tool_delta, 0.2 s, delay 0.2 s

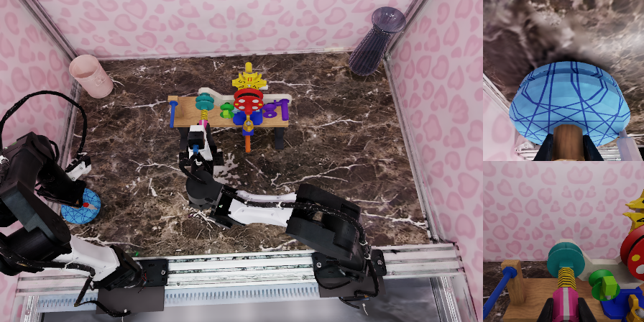R -96 653 327, -1 -1 100, 100 0 1, 21. L -481 823 174, -6 96 -26, 98 0 -22, 24. Camera 879, 0 94 34, 100 0 0

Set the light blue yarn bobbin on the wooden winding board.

R502501504499500501486 L500500500500500500486
